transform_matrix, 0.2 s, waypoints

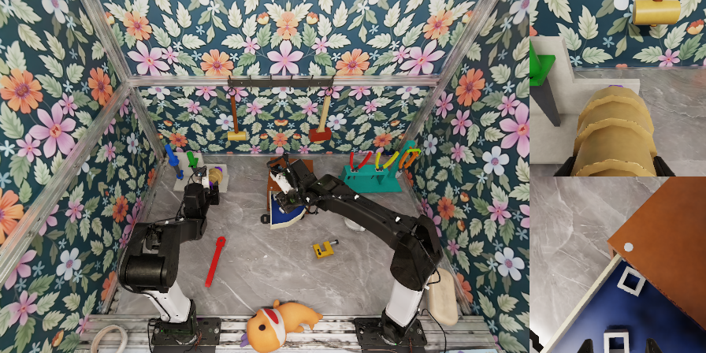R 369 7 173, 45 35 -82, 62 -79 0, 33. L 470 283 133, 95 -5 -31, -5 -100 0, 49. Camera -119 66 889, 64 1 -77, 0 -100 -1
right matrix: 0.647 0.618 0.447 0.369 0.508 -0.787 0.351 0.007 0.569 0.000 -0.823 0.173; gripper: 0.033
left matrix: 0.315 -0.050 0.948 0.470 -0.015 -0.999 -0.048 0.283 0.949 0.001 -0.315 0.133; gripper: 0.049

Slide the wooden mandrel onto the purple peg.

right matrix: 0.647 0.619 0.446 0.369 0.509 -0.786 0.351 0.007 0.568 0.000 -0.823 0.173
left matrix: 0.317 -0.046 0.947 0.483 -0.017 -0.999 -0.043 0.284 0.948 -0.002 -0.317 0.126; gripper: 0.007
